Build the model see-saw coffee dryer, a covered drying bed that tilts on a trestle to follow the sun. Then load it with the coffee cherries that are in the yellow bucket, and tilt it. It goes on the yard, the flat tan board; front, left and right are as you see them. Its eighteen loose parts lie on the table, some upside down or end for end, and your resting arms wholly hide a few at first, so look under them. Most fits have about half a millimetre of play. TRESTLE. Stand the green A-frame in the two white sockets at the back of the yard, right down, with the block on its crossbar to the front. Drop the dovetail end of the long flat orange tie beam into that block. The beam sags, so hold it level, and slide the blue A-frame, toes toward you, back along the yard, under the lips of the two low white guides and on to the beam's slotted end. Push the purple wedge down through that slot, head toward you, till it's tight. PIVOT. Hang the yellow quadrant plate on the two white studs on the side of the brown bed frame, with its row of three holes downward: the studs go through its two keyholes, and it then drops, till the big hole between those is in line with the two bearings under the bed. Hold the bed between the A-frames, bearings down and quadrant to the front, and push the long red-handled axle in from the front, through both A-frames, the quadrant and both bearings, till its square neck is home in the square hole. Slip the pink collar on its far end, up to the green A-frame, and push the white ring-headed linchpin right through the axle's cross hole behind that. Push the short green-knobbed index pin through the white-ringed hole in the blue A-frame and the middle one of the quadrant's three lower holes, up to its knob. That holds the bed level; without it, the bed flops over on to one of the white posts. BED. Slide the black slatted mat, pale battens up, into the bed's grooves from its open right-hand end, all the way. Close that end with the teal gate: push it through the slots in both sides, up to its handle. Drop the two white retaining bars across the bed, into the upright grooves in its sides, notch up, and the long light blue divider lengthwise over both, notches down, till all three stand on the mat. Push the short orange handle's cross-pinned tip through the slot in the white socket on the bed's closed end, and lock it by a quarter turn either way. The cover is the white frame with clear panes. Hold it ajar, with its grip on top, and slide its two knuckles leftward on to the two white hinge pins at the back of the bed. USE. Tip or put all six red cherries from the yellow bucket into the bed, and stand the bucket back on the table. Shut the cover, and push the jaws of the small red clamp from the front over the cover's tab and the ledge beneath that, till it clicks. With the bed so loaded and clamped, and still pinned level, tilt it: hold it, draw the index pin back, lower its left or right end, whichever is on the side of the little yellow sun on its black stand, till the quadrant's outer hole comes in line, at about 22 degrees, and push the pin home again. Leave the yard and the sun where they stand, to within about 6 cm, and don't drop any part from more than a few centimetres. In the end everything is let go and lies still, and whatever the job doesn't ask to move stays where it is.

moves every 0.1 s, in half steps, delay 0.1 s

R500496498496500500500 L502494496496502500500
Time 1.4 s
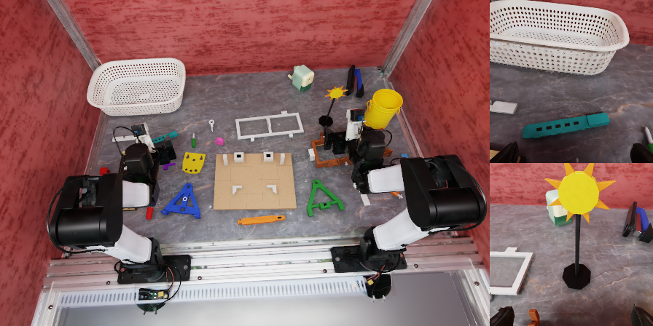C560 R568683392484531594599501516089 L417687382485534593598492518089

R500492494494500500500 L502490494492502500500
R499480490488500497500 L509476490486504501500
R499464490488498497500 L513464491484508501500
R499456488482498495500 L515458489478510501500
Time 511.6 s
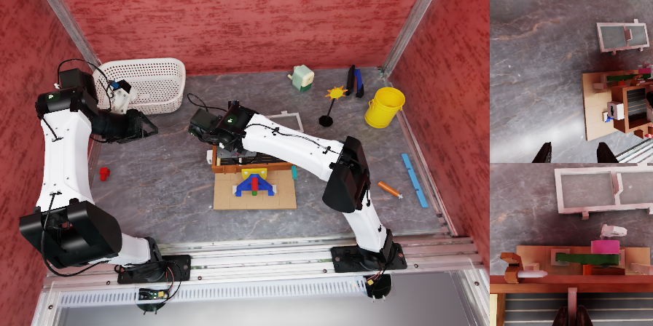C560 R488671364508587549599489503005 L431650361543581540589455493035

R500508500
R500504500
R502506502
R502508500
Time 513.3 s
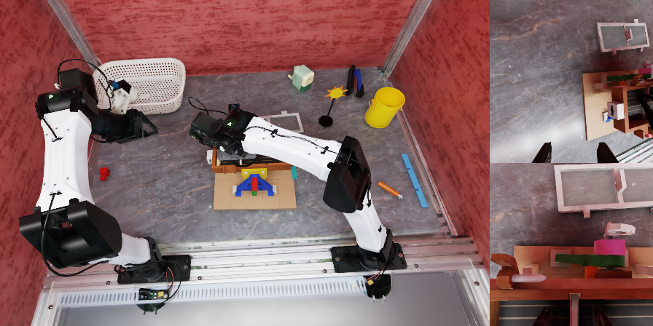C560 R488673364508587549599489503029 L431650361543581540589456493035

R498454474
R507444478
R521444483498500498500
R546450499492498496519
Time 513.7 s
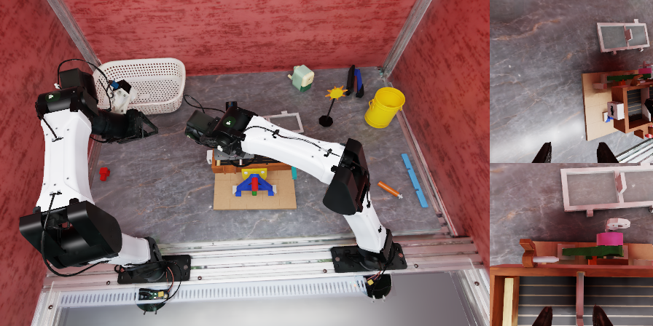C560 R487667361506587550600491503029 L431650361543581540589456493035

R565452512490496495519
R579448521488492497511
R591440527490490501500
R601442524488484501500
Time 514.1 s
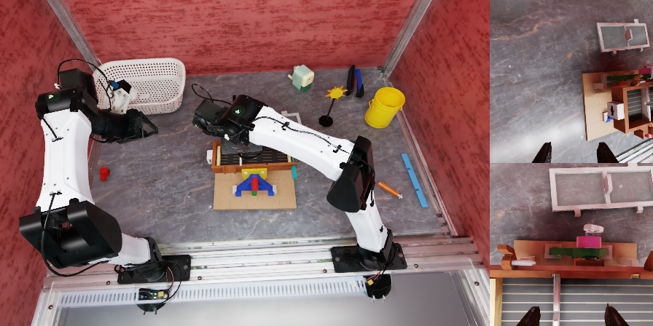C560 R494663364507589545599490504048 L431650361543581540589456493035

R603452518486480499500
R611464517486476497500
R617474515484474497500
R622484507484474497500
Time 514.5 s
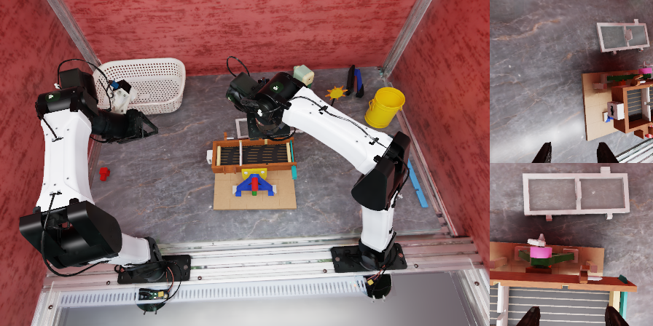C560 R511657369506592539599489509048 L431650361543581540589456493035

R618486505486474501500
R606496496486474501500
R595502494486474501500
R589512487486476501500
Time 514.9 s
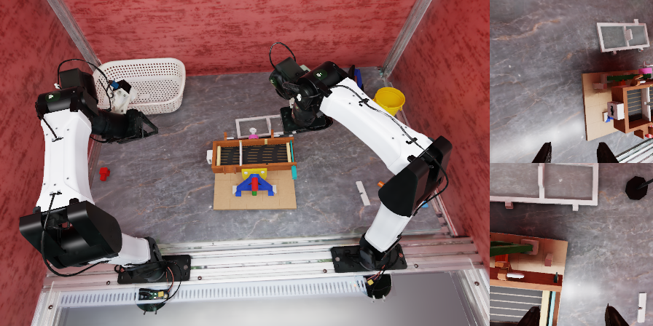C560 R532657370506595531598489516048 L431650361543581540589456493035

R589518485486478501500
R600530476482480501500
R608538474480482501500
R614556465474486502500
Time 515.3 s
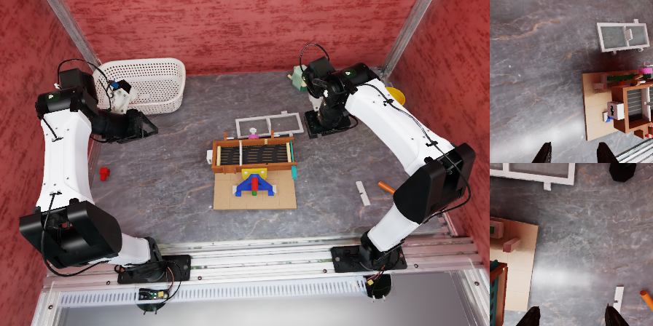C560 R548662369506598521597489522048 L431650361543581540589456493035

R617568457472490502500
R611582448468494506500
R605586444467498508500
R588588443469500510500
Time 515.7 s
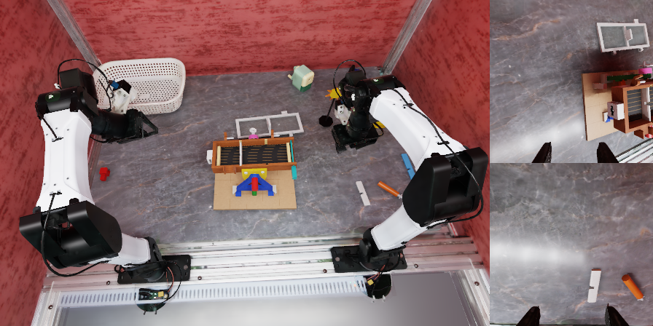C560 R567673363508600505597491521048 L431650361543581540589456493035

R571588444471502510500
R549584455477500511500
R534582462481500509500
R518568475490498507500
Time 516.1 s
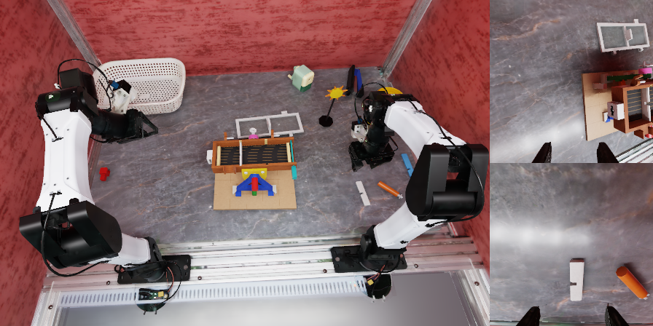C560 R583689354505599487599497516048 L431650361543581540589456493035

R507556482496498508500
R500534492498496506500
R498518494500498506500
R496508494498498506500
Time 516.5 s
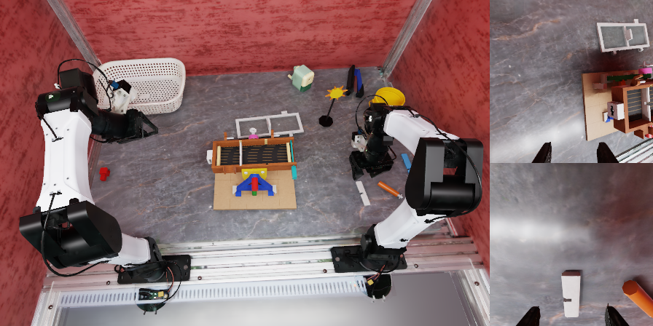C560 R585697352504599484599498515048 L431650361543581540589456493035

R497504490498498506500
R497504486496498506500
R497504486496498506500
R497502486496498504500
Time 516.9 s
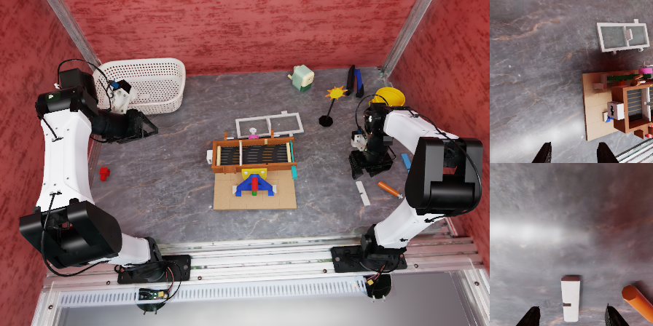C560 R585698353504599485599499516048 L431650361543581540589456493035

R497500490
R498498494
R498498494
R498498496
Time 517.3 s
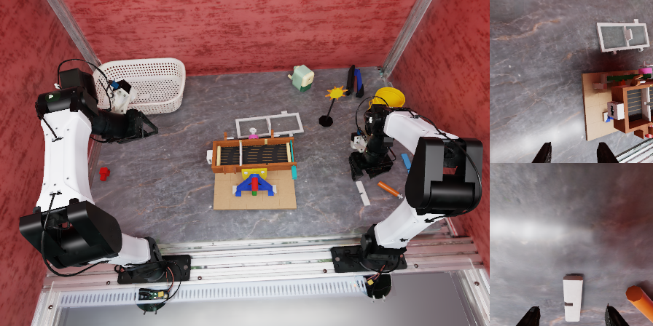C560 R584698352502599484599500517048 L431650361543581540589456493035

R500498496
hold
hold
hold
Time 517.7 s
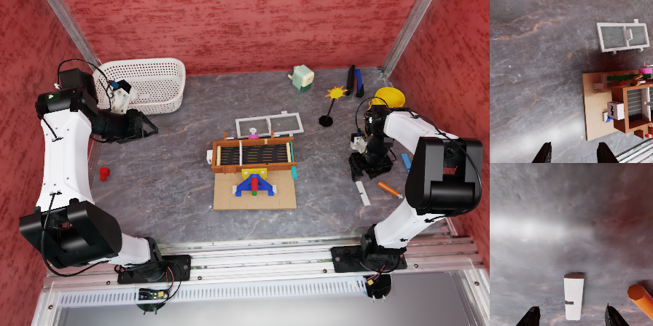C560 R584698351502598483599501517048 L431650361543581540589456493035

hold
R502512498
R504524494500502498500
R504524496
R504524504
R505522510
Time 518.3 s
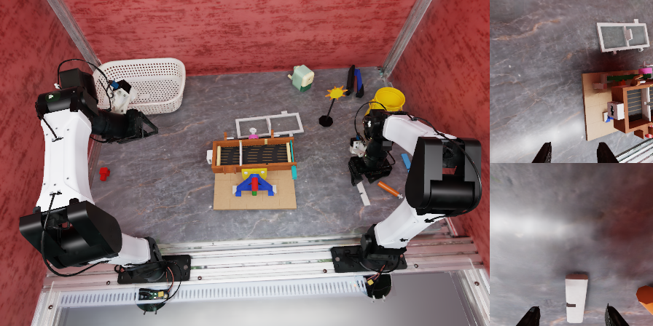C560 R584701349502598481599501517048 L431650361543581540589456493035

R505526510
R506520508
R506520508
R506522508
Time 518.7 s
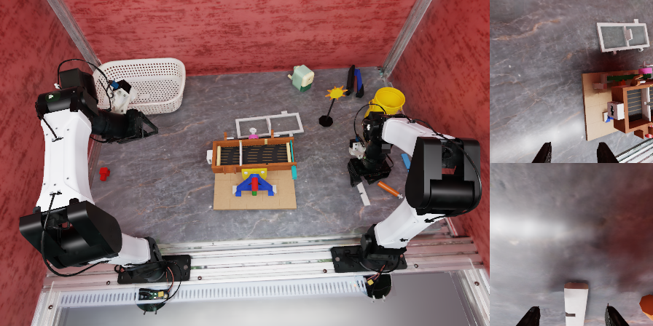C560 R584703349502598482599501517048 L431650361543581540589456493035

R504522506
R504522506
R504520506
R504518506
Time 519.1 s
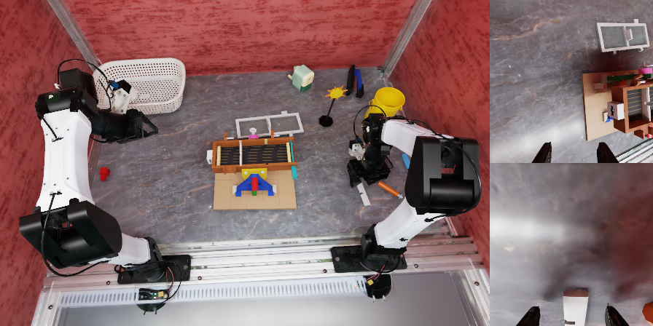C560 R584704349502598483599501517048 L431650361543581540589456493035

R504514504
R504512504
R504510506
R504508506
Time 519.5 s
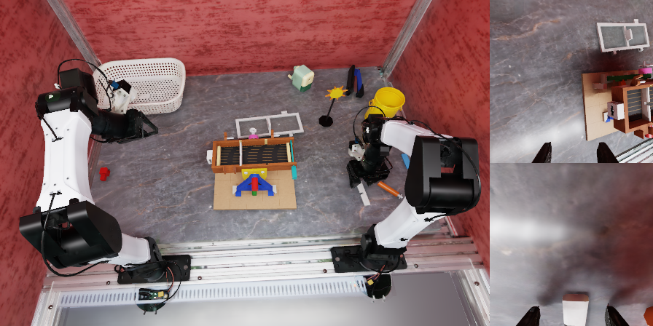C560 R584705349502599483599500517048 L431650361543581540589456493035

R504508504
R504504504
R504500504
R502500504500500500460
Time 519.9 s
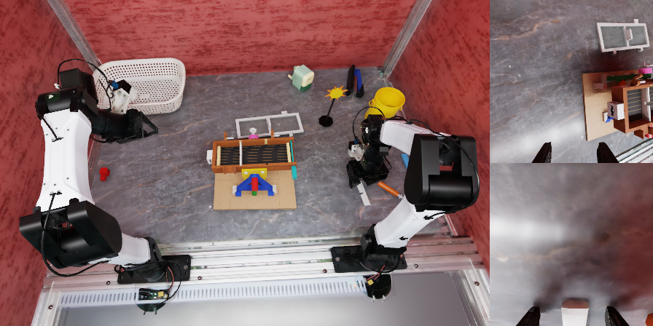C560 R584706349502598482599501517048 L431650361543581540589456493035

R502500502500500500460
R500500502500500500470
R498500502500500502482
R498500502500500502482
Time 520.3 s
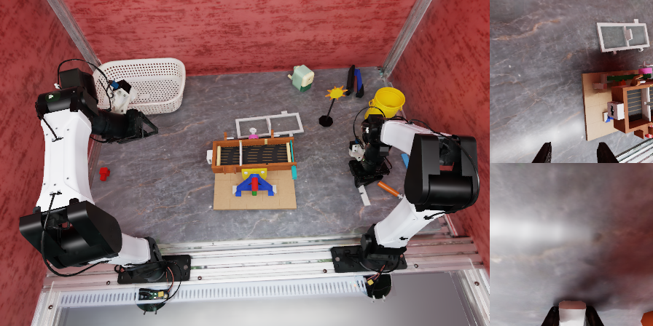C560 R585706349503598483599499516018 L431650361543581540589456493035

R498500502500500502482
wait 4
R498492500 L519498513500504500500
R500482500 L537498526502506500500
R500474498 L570492544504512500500
R500466498 L595484558508516500500
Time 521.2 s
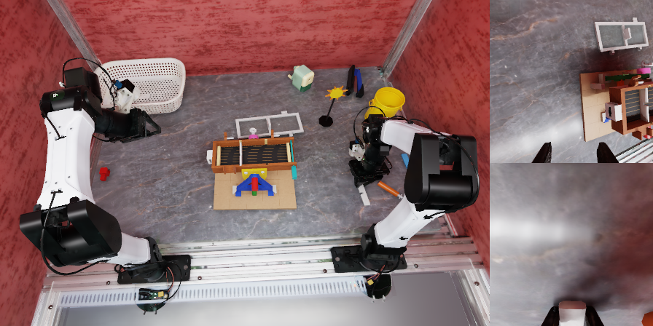C560 R585706349502598482599500516018 L434650362544581538589455492035

R502452496 L620472563512518497500
R502440494 L637466562514516495500
R500416496502504498490 L649460549515516491500
R500400494504508498490 L654456539515514489500
